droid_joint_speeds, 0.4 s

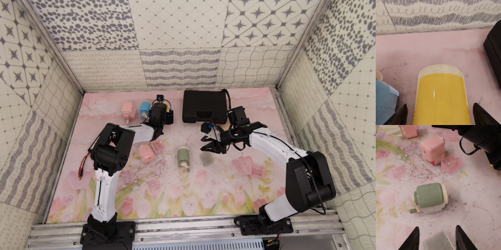R joints 18 89 58 -30 -46 -52, 294 -81 149, 9 79 -61, 99 -14 -4, 41. L joints -26 129 78 18 -17 -10, 546 101 50, 84 -8 -54, -10 -100 0, 72. Camera -100 9 906, 55 -3 -84, -5 -100 0

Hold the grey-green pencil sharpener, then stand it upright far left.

[0.19, -0.42, -0.49, 0.52, 0.57, 0.78, 0.43, -0.01, -0.18, 0.04, -0.21, -0.01, 0.00, 0.23]
